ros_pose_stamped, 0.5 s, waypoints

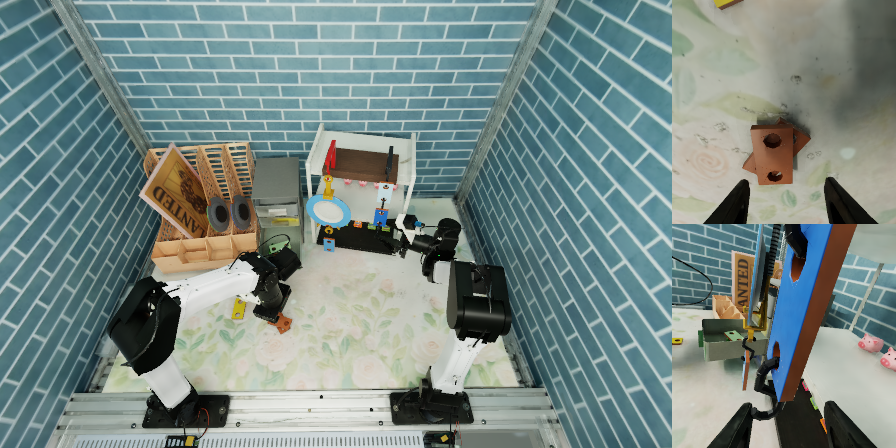R 424 -206 199, 44 90 -1, 88 -42 23, 52. L 239 100 55, 2 -2 -100, 94 -33 3, 54. Camera -128 -60 894, 64 -1 -77, -1 -100 1
right_pose: {position: {x: 0.4235, y: -0.2064, z: 0.1987}, orientation: {x: -0.554, y: -0.445, z: -0.635, w: 0.301}}
right_gripper: {position: 0.0517}
left_pose: {position: {x: 0.2387, y: 0.0998, z: 0.0548}, orientation: {x: 0.817, y: 0.577, z: 0.001, w: 0.016}}
left_gripper: {position: 0.0536}

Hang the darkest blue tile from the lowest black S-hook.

right_pose: {position: {x: 0.4235, y: -0.2064, z: 0.1987}, orientation: {x: -0.555, y: -0.445, z: -0.635, w: 0.301}}
right_gripper: {position: 0.0522}
left_pose: {position: {x: 0.2341, y: 0.1042, z: 0.0273}, orientation: {x: 0.816, y: 0.577, z: 0.002, w: 0.008}}
left_gripper: {position: 0.0540}
